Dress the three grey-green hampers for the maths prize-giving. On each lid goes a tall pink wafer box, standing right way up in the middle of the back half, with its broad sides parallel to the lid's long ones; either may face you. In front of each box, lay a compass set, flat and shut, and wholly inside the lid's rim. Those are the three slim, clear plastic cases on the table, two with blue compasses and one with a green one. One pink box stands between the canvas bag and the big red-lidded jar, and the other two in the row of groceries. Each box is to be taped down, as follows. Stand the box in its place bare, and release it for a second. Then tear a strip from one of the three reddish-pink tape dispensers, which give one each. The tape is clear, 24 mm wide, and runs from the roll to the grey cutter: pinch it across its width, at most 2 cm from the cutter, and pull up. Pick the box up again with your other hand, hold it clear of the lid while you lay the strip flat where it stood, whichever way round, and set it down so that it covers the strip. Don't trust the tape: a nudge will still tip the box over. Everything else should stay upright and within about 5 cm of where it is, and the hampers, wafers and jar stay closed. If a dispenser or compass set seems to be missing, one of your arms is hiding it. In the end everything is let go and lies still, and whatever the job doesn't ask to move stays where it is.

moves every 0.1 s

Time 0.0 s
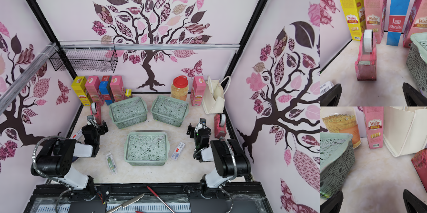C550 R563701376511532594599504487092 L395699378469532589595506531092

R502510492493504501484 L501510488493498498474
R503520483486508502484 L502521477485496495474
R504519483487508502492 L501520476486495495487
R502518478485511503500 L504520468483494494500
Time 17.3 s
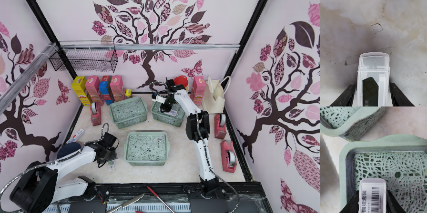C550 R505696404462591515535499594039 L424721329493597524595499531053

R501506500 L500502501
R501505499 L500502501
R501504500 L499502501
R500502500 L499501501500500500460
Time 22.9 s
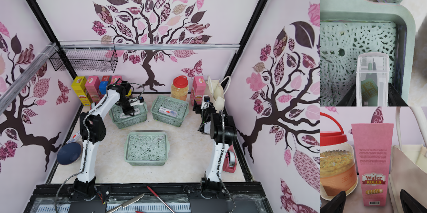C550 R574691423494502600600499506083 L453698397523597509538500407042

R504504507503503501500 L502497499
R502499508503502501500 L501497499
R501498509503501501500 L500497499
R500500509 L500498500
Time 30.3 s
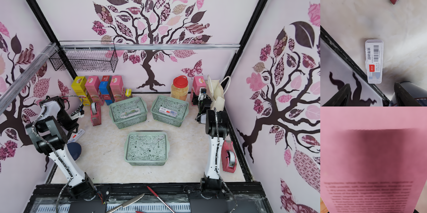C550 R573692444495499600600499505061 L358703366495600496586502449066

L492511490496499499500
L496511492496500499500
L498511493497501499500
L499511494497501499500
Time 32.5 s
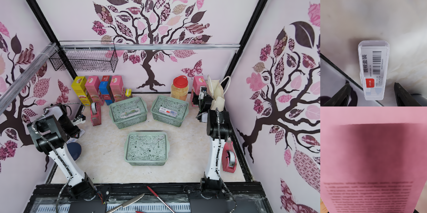C550 R573690441495509599600500505061 L357717363496600492586499449066

R488443469505496495490 L497514505
R487438468507494495490 L498510503502500501500
R486436466507491496490 L499508502500500500500
R486438462506489496490 L500508499
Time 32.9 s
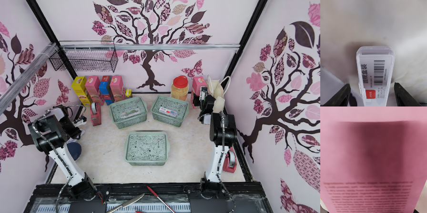C550 R570682431490513599599497510061 L357721363496600492586500449066

R488435464507486498490 L501506499
R491433466508484499490 L500502499
R493435467507483501490
R492448474507487500490
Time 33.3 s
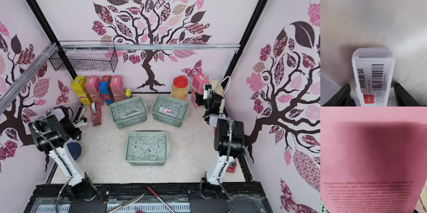C550 R569668422478511597597498522061 L357722363496600492586500449066

R486449475507485501490
R482448476507482502490
R481447476506481503490
R475442475508479503490
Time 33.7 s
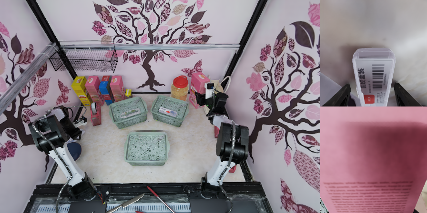C550 R565662417464512592593501536061 L357722363496600492586500449066

R469438475510478503490
R458442476510475503490 L500499500500500499460
R453448476509473503490 L500499500500500499460
R448455479509472503490 L500499501500500500460
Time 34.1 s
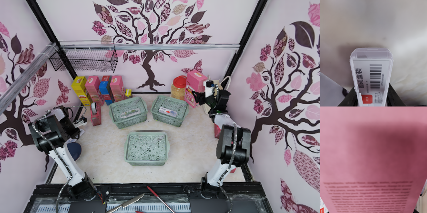C550 R556655412445509583584505555061 L357722362496600492586500449039

R443460481508471502490 L500499501500500500462
R458465486508478502490 L501499501500500500462
R460472493508479501490 L500499501500500500462
R461481500506480501490 L500500501
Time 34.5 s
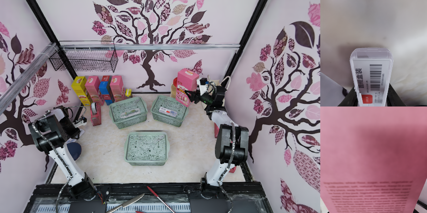C550 R543650410428505569569504572061 L357722362496600492586500449039

R466484502506483501490
R466486504506484501490
R472485505507486501490
R475483508508488501490
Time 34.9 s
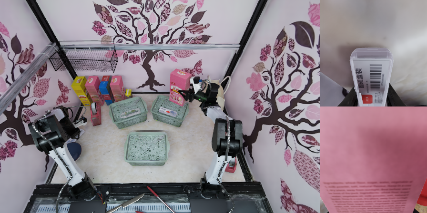C550 R534653414418505558558505581061 L357722362496600492586500449039

R478483506508489501490
R483480501508492500490
R487479501508493500490
R489479501508495500490
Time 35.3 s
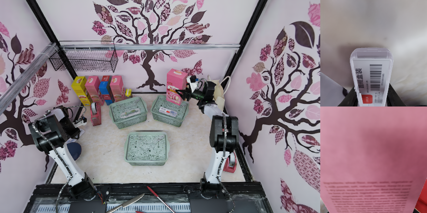C550 R529654416415504552552505585061 L357722363496600492586500449039

R489482503508496500490
R489486503506496500490
R489486503507496500490
R490484503507496500490
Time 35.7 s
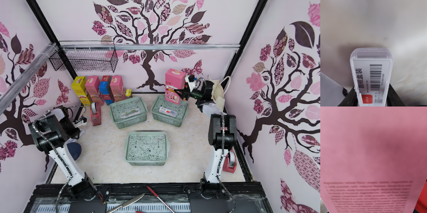C550 R527655418414504550550505586061 L357722363496600492586500449039

R491482502507496500490
R492481500507497500490
R494480498507497500490
R495481497507498500490
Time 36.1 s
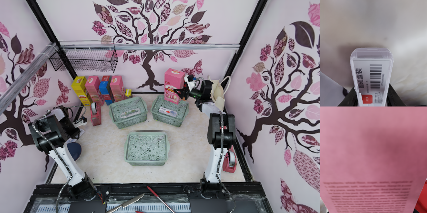C550 R526655419413503549549505587061 L357722363496600492586500449039

R495481497507498500490
R495481497507498500490
R495481497507498500490
R496482497506498500490
R498485498505499500490
R499489498504499500490
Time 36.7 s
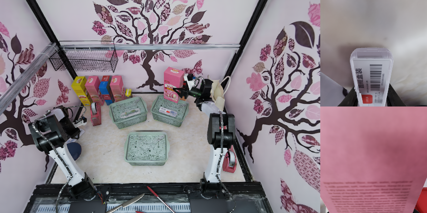C550 R525652419412502548548501588061 L357722363496600492586500449039

R500493498
R500494498
R500495499
R501496499
R501496499
R500497499
R500497499
R500497499
R500497499
R500497499
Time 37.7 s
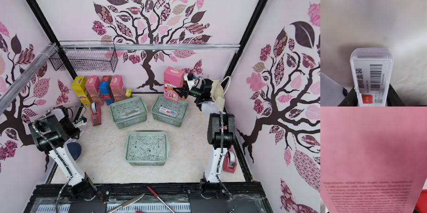C550 R525651419412501547547500588061 L357722363496600492586500449039

R500497499
hold
hold
hold
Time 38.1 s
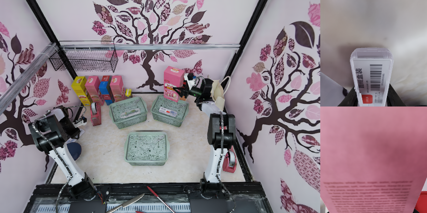C550 R525650418412500547547499588061 L357722363496600492586500449039

R500502501
hold
R500507499500498500490 L504487497498500498490
R498512497502495500490 L507474494495500497490
R498519496502493500490 L509462499496501497490
R499528497501492500490 L511457503497503498490
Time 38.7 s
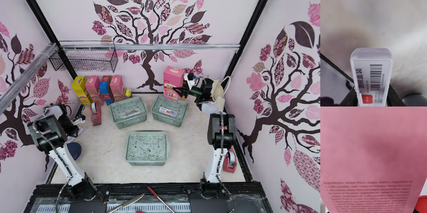C550 R524649417410498544544495590061 L357715364497599490586498449039

R500535500498493500490 L513461503497503499490
R501544503495494500490 L521462503498506499490
R502548504493495500490 L526462502499509500490
R502548504493495500490 L528460502500510500490
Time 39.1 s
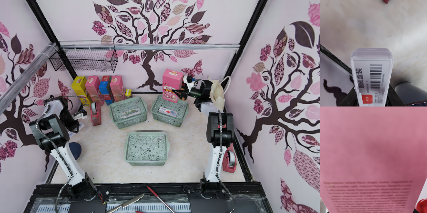C550 R523653416408498538538493592061 L361707366497599489583496445039

R503545504493496500490 L533459500502511501490
R504543504493497500490 L537460497504511502490
R504541504494497500490 L541465493504511502490
R505539504494498500490 L544473487502510501490
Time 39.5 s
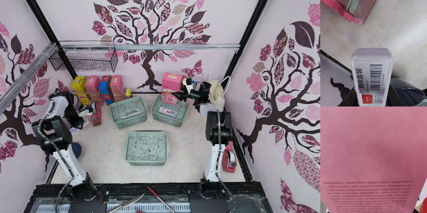C550 R523659416406498534534494594061 L374696368495600492575499434039

R505538505493499500490 L544481484501509500490
R506536506493500500490 L543485483500508500490
R506533505493500500490 L530488486501505500490
R506531505493500500490 L530487486502505500490
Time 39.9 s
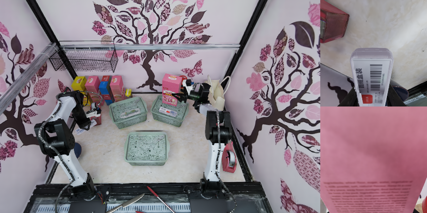C550 R523661416406499533533495594061 L386693365494599491568498427039

R505529505494501500490 L533488484502505500490
R505528504494501500490 L540487481501506500490
R505527504494501500490 L533488486502504500490
R505527504494501500490 L533489485502504500490
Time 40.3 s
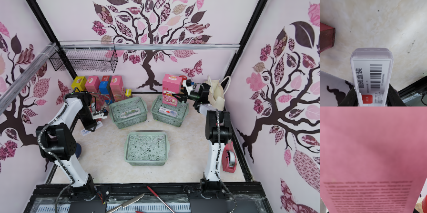C550 R523663417406499534534496594061 L398690361493599492561498421039

R504525504494501500490 L534490482501504500490
R503519502495500500490 L539490479501505499490
R501510500 L532490483501504499490
R500503499 L531490482501504499490
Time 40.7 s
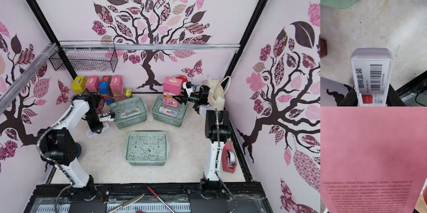C550 R524668418406500534534499594061 L409688357492599493555498416039

L533492481501504499490
L539492478500505499490
L532492481500504499490
R499500499499500500531 L531492482501503499490
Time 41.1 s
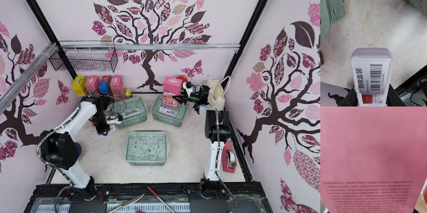C550 R524668418406501534534499594063 L420687353491599493548498412039

R499500499499500500531 L531493480501503499490
R499500499499500500525 L537492478501505499490
L530493481501504499490
L529494481500503498490
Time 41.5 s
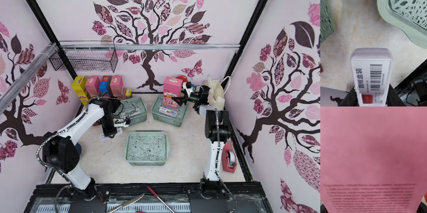C550 R524669418406501534534500594090 L431686349491599494540498408039

L530494480500503498490
L537493478501505498490
L531493482501505498490
R500498500 L530493483501504498490
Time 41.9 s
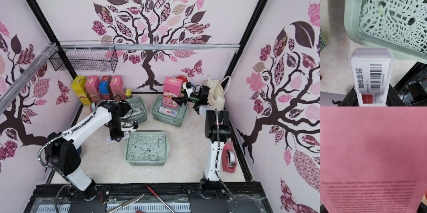C550 R524669418406501534534501594090 L442685343490599494532498405039

R500498500 L531492483502504498490
R501498500 L537492482502505498490
R500498500 L531493485501504498490
R500498500 L530495486500504498490
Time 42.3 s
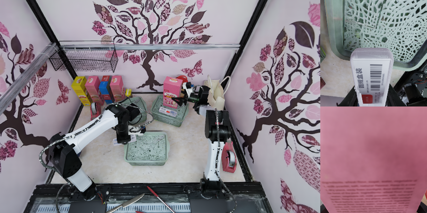C550 R524669418406501534534501594091 L453683339491600497524499403039

R500497500 L531499486500504499490
R501497500 L538500483500506499490
R500497500 L531500485500505499490
R500498500 L530500487500504499490
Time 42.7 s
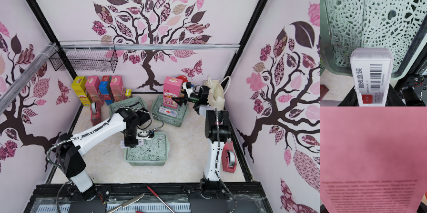C550 R524669418406501534534501594091 L464684334490600498515500401039

R500498500 L532500487500504499490
R500498500 L539501485500506498490
R500498499 L532501486500506498490
R500498499 L531505488501505498490
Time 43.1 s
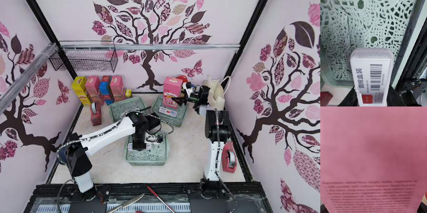C550 R524669418406501534534501594091 L474684330491600499507500400039

L532508490501505497490
L533510492502505497490
L527516495502504496490
L518519499502501496490
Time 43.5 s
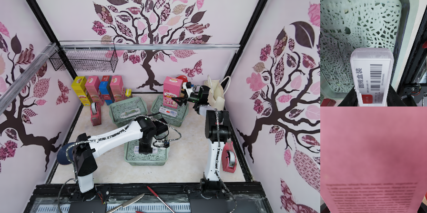C550 R524669417406501534534501594091 L483688327492600500500500400039

L511520502501500496490
L507521502
L506516501
L504513499500499499490
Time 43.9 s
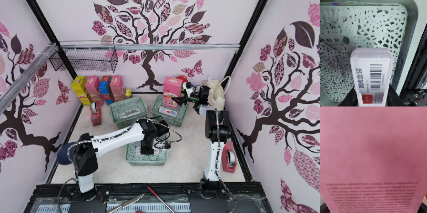C550 R524669417406501534534501594091 L484692327493600501500501400039

L501512498
L498513497499499501490
L497513497
L497512497499499501490
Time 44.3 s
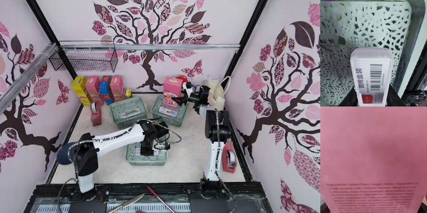C550 R524669417406501534534500594091 L483695327492600501500501400039

L497512497
L498510497
L499507498
L500505499
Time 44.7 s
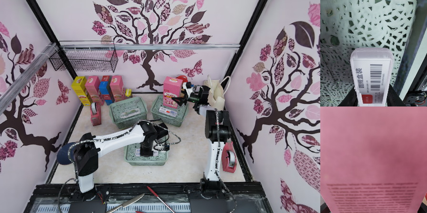C550 R524669417406501534534500594091 L483697327491600500500500400039

L501504499
L500504498
L500502498
hold
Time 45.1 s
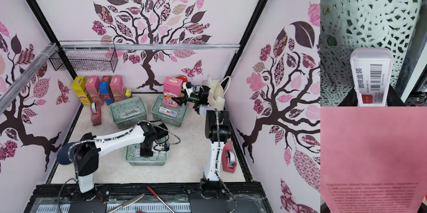C550 R524669417406501534534500594091 L482698326490600500501500400039

hold
L501498499
hold
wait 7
L500499500499500500514
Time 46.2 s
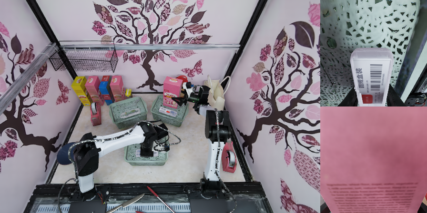C550 R524669417406501534534500594091 L483698326491600500501500400039

L500499500499500500514
L500499500500500500513
hold
hold
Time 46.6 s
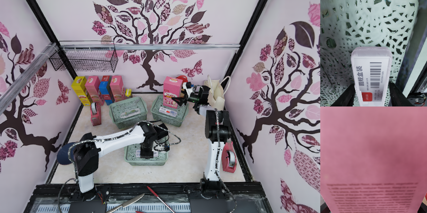C550 R524669417406501534534500594091 L483698326491600499501499400052

hold
L495486498499500502500
L491472496498500504500
L492461501501498501500
L494457507504496498500
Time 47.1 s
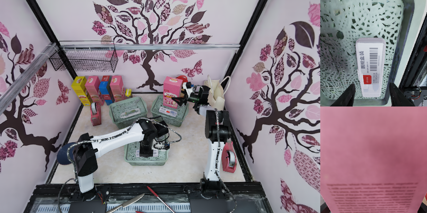C550 R524669417406501534534500594091 L483690326491600499502499400052

L486467517508491494500
L480477528511486492500
L470489535513481491500
L468497537514480491500
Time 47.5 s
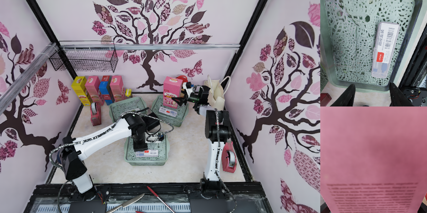C550 R524669417406501534534500594091 L475681331500600507515507401052

L478502530512485493500
L480502532513485492490
L478502534514484492490
L479503531512485493495
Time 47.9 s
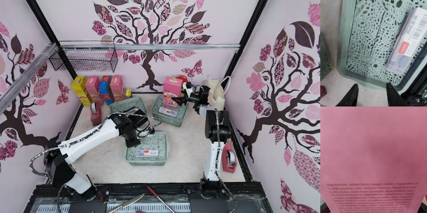C550 R524669417406501534534500594091 L466682337505599516531514406042

L476501533513484492500
L476501535514484491500
L479502531512486493500
L477500533513485493500
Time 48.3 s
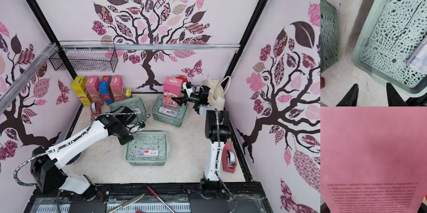C550 R524669417406501534534500594091 L457682344509596526546519413042

L476500535515484492500
L478501530512486493500
L475499532514485492500
L475498535515484491500
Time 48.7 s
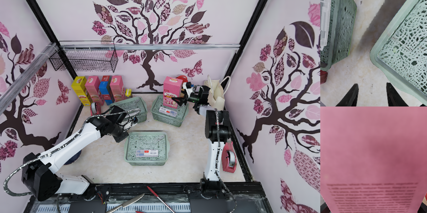C550 R524669417406501534534500594091 L449682349510593534558522421042

L478499531513486493500
L476498533514485492500
L475497535515484491500
L476498531513486492500
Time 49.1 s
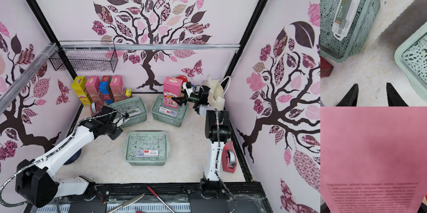C550 R524669417406501534534500594091 L438684356509588546573526436042

L475496533514485491500
L475495534516485490500
L477496530514487491500
L475494532515486491500
